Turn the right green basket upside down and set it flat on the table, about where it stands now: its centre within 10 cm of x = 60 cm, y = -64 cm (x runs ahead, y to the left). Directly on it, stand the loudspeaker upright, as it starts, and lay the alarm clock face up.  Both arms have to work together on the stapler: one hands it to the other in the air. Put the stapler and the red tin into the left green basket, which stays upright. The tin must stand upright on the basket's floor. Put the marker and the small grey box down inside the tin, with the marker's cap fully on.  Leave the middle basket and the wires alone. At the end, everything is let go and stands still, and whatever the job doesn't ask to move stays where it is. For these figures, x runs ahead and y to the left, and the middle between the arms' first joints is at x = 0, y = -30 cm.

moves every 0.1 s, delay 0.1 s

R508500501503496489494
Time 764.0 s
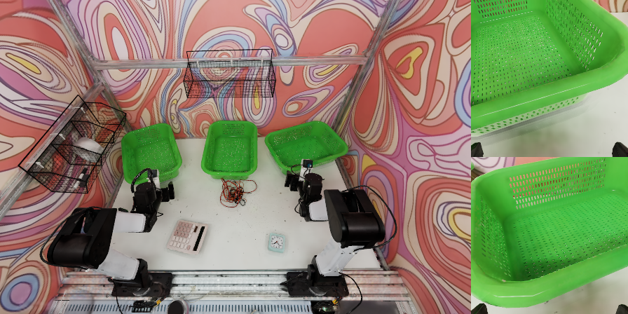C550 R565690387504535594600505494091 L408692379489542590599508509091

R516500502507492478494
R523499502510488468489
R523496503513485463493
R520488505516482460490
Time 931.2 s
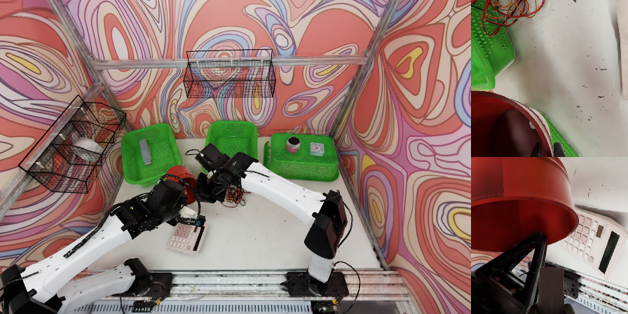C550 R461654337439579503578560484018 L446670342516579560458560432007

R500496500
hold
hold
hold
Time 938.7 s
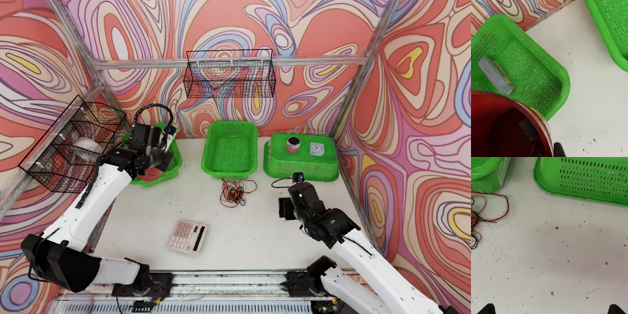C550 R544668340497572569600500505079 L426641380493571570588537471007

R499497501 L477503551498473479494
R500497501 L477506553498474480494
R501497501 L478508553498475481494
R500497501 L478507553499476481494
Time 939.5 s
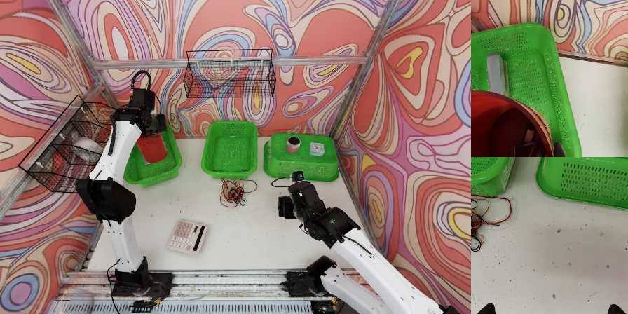C550 R544667340496571570600500506079 L412641416484574565598503521007

L502506493496498497494
L502504497498499498494
L502504498
L502503499
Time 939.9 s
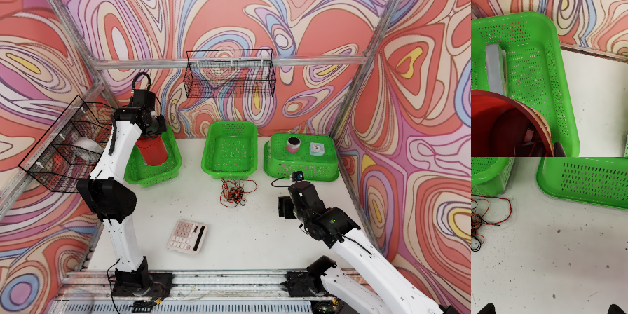C550 R544667340496571570600500506079 L412642415484576563597501523007

L501503499
L501502500
hold
hold
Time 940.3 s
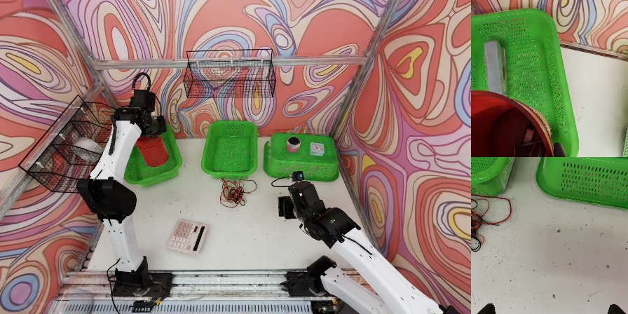C550 R544667340496572570600500506079 L412642414485577562597501523007

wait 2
L495512509
L489524517
L488526518
L487536517
L489540515
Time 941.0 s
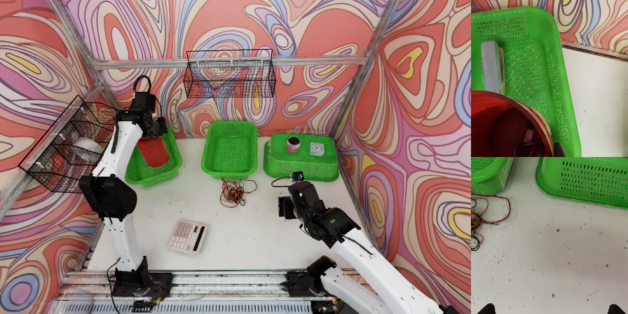C550 R544667340496572570600500506079 L410648417485578561597501524007

L493535513
L494532512503501501494
L494531512505501501494
L494529510505501501494
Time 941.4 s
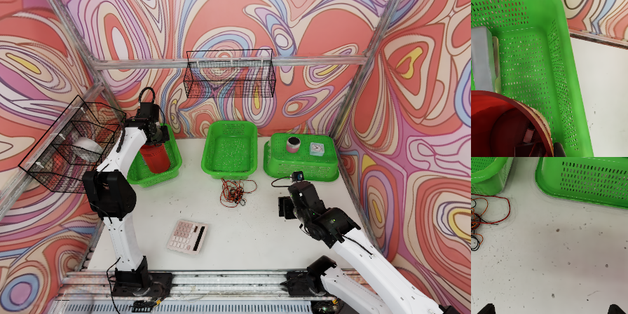C550 R544667340496572570600500506079 L409662419485580558597502523007

L495522508505501501494
L495511508506501501494
L496507508506501501494
L496509505505501501494
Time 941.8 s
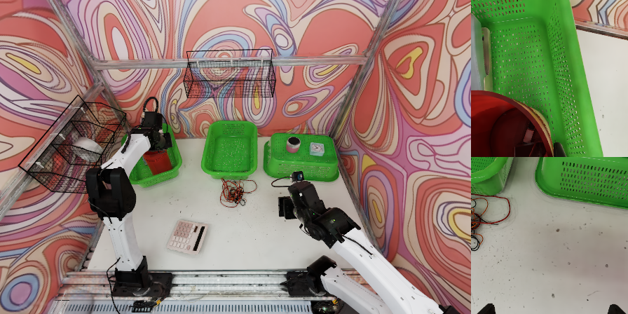C550 R544667340496572570600500506079 L408672421485579559597501523007

L496506503503501501494
L496506499
L496505496
L496505496
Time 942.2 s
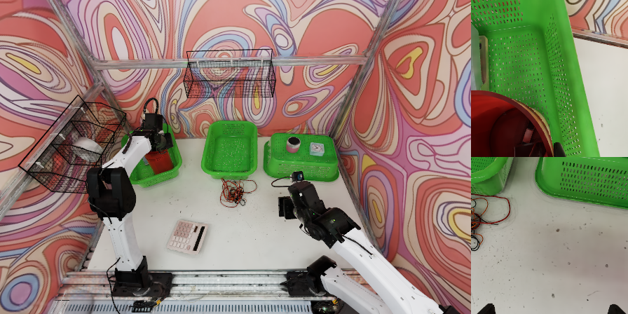C550 R544667340496572570600500506079 L408672423485577562597501523007

L496505496499500501528
L496505496499500501528
L496505496499500500521
L497501496
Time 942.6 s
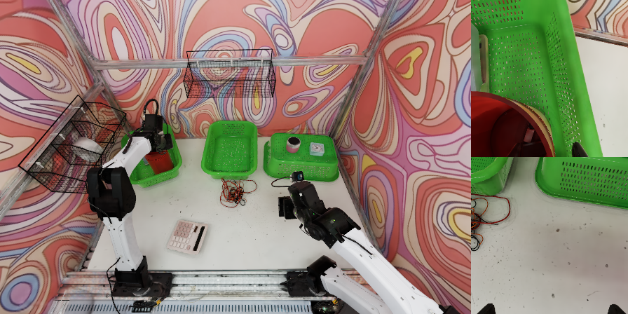C550 R544667340496572570600500506079 L408674422485578561597501523034

L499497499
L501495499
L502483500
L502472500
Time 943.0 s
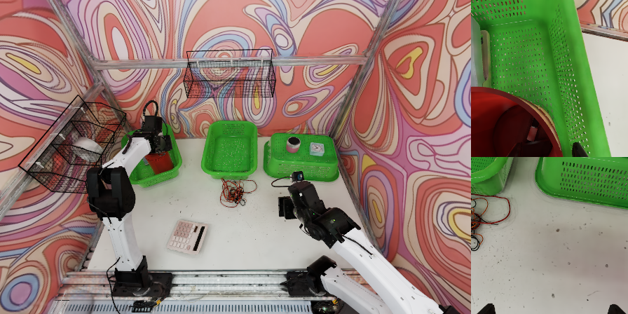C550 R544667340496572570600500506079 L407675422484578561597501523034

L502462500
L502456499
L502471496
L502488493497500500500
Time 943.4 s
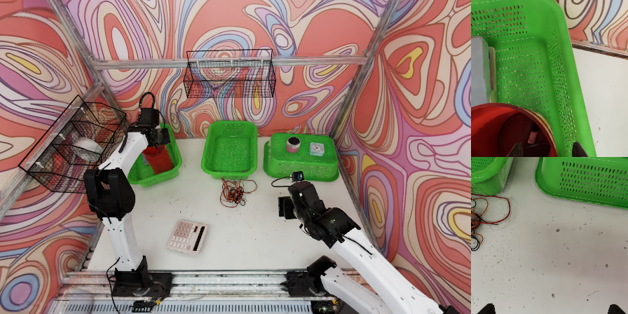C550 R544667340496572570600500506079 L407664424485575564597500523034

L507491480498502501508
L512482470501503501508
L516469462504504501513
L518457465507505501509
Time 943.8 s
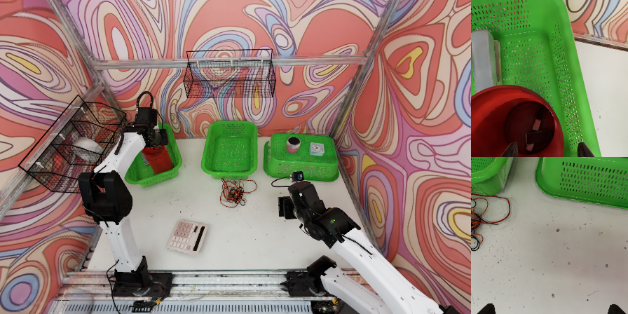C550 R544667340496572570600500506079 L407661417485577562597501522043

L520454470506505501515
L519460472502505501511
L518467471497504501516
L516468470494504501510
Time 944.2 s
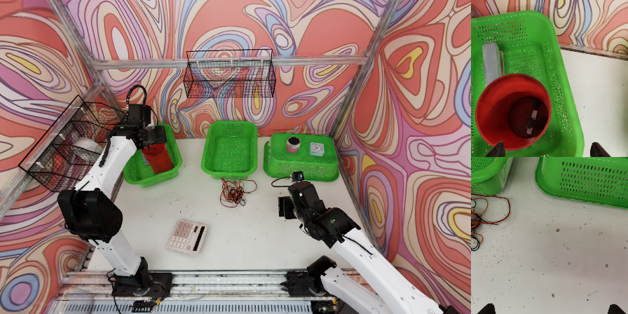C550 R544667340496572570600500506079 L411645407488571570598499518062

L512476478495503501506
L507487484496502501500
L504500489495501501500
L504505493495501501500
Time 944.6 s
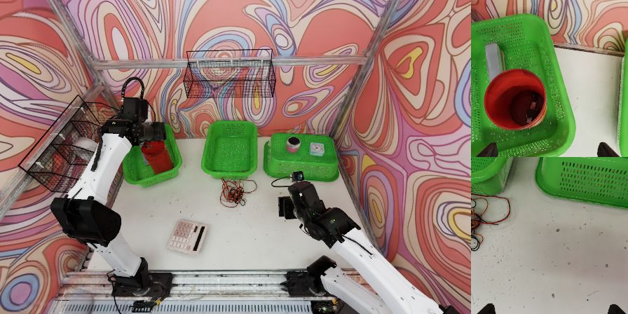C550 R544667340496572570600500505079 L414637402489572569599500515070

L505503496497500500500
L505501498
L504500499
L502500500
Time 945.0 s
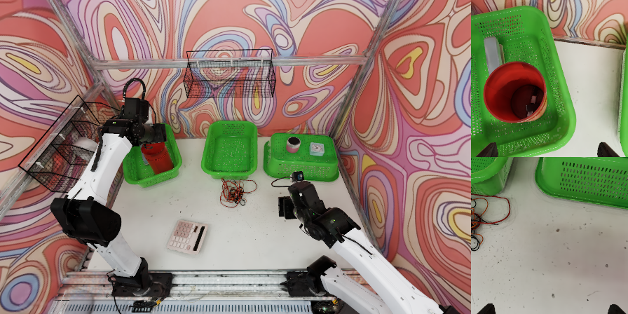C550 R544667340496572570600500505079 L415637401490573567599501514070

L500502501
L499503501
L499502502
L500502502
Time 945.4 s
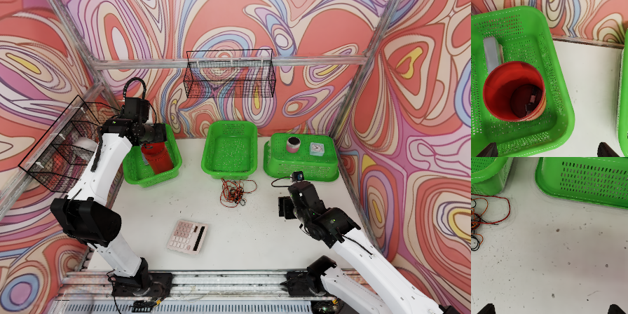C550 R544667340496572570600500505079 L415637400490573567599501514070

L500502502
L500503502
L500503502
L500503501
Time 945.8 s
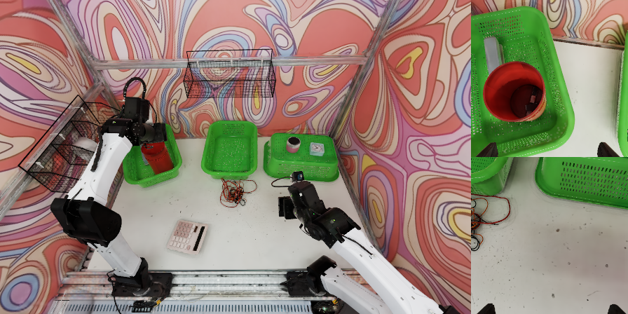C550 R544667340496572570600500505079 L415637401489573567599501515070

hold
hold
hold
hold
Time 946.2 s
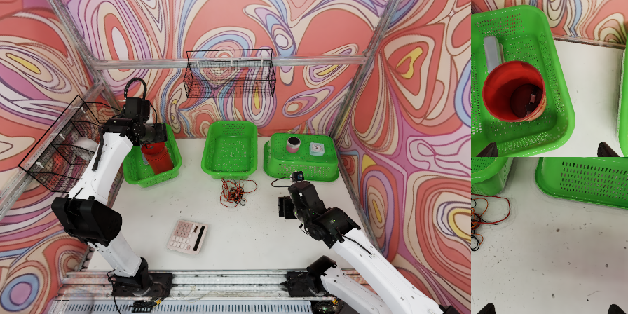C550 R544667340496572570600500505079 L415638401489574567599501515070

hold
hold
hold
hold
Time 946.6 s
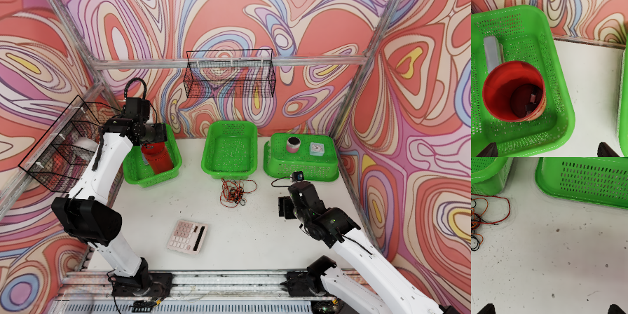C550 R544667340496572570600500505079 L415638401489574567599501515070

hold
hold
hold
hold
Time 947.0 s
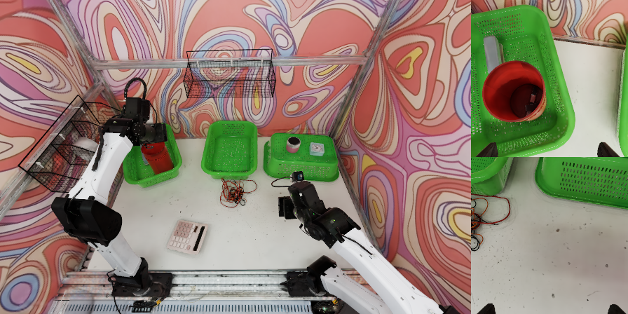C550 R544667340496572570600500505079 L415638401489574567599501515070

hold
hold
hold
hold
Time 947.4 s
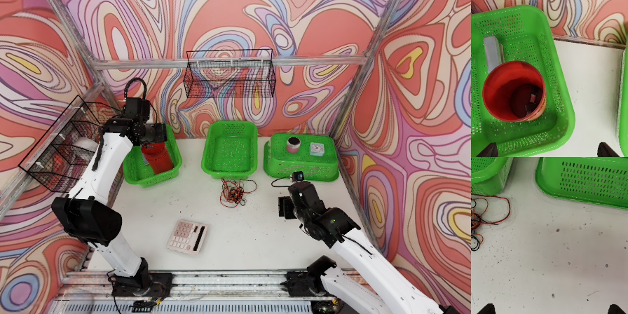C550 R544667340496572570600500505079 L415638401489574567599501515070

done
